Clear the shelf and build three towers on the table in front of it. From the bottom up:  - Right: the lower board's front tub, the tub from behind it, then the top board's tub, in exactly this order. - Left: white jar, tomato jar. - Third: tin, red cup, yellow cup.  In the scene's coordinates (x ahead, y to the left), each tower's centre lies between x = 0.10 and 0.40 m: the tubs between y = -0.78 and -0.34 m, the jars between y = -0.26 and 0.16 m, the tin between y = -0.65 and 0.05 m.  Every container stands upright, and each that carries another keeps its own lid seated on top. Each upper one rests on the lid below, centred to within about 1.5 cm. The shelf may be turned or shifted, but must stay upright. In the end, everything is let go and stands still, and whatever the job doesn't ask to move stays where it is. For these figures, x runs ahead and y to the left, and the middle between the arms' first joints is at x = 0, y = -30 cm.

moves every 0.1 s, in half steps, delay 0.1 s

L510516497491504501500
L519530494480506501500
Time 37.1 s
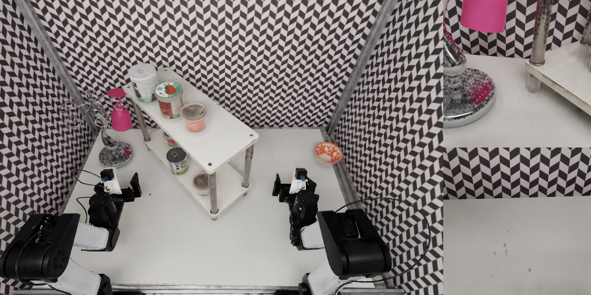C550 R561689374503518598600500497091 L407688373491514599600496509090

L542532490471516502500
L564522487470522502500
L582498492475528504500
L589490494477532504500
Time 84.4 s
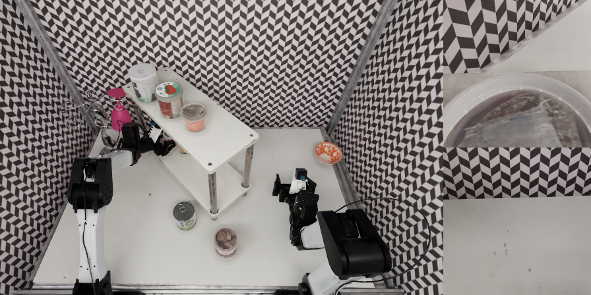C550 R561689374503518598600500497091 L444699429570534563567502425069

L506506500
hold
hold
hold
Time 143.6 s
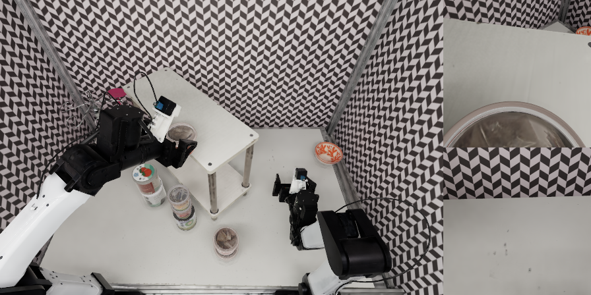C550 R561689374503518598600500497091 L473620353555545570578500438080

L511492412513522488490
L522496417516524487490
L528500425516522487490
L538508437514522486490
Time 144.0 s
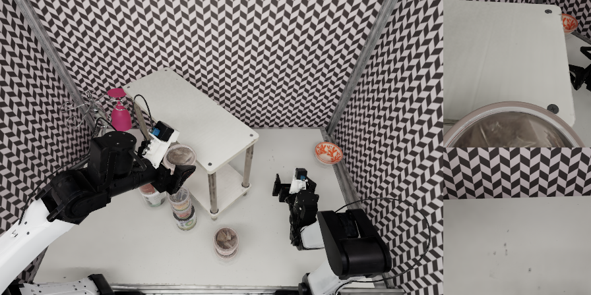C550 R561689374503518598600500497091 L475625339564544563570500429080

L543512448514522486490
L546516455514520486490
L549518458514520486490
L551516461513520483490
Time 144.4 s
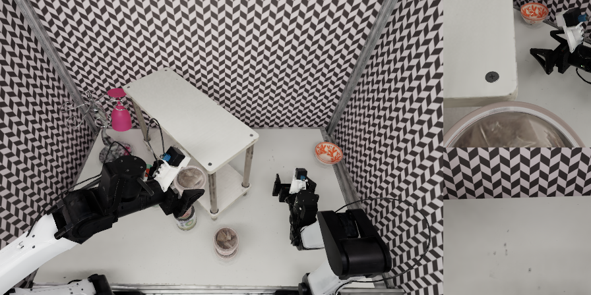C550 R561689374503518598600500497091 L482636331571544555561500421080

L551516465513518483490
L537494475513512483490
L539492474513512483490
L543498475513512481490
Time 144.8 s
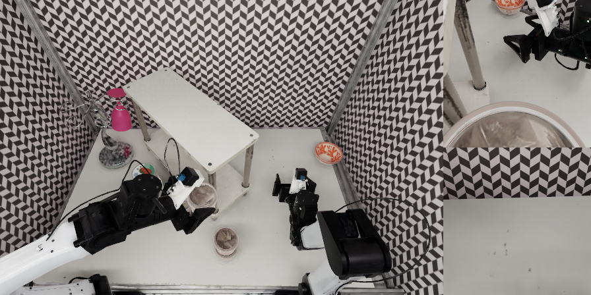C550 R561689374503518598600500497091 L489644326576543549555500416080

L551520472510516484490
L539510480509512486490
L540510485509510486490
L545514482509510486490
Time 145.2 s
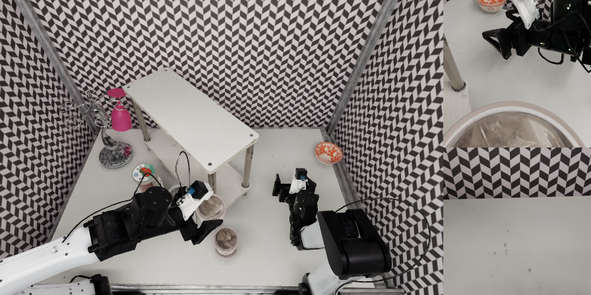C550 R561689374503518598600500497091 L494652322579542545550499413080

L550534474509514488490
L541522481506510489490
L535522485507508488490
L534516489508508484490
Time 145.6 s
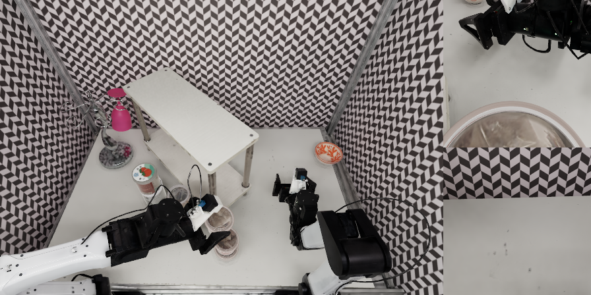C550 R561689374503518598600500497091 L500663319581543540544499410080

L535524487507508486490
L530516488507506488490
L524504492507506488490
L519494494507504486490
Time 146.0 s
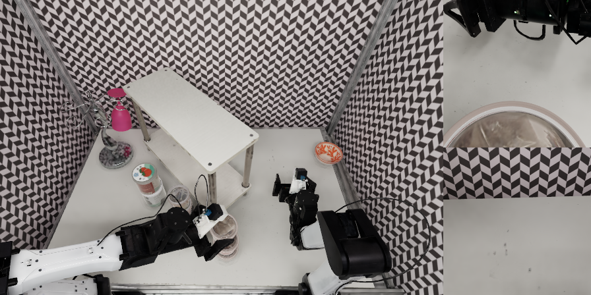C550 R561689374503518598600500497091 L502671317581544538542499409080

L514496497507502488490
L512500496505502491490
L510498495505502491490
L511490498505502491490
